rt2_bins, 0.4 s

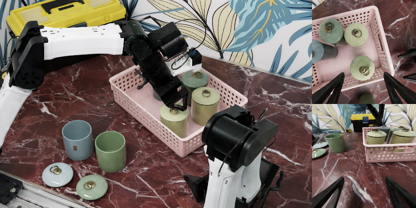R 243 -201 42, 44 86 -26, 89 -46 -2, 89. L 363 -72 146, 33 -28 -90, -63 -77 1, 89. Camera -595 -475 1060, 67 32 -67, 42 -91 -1

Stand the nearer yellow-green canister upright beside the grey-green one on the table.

0 128 128 128 128 128 128 0 133 126 126 128 129 130 0
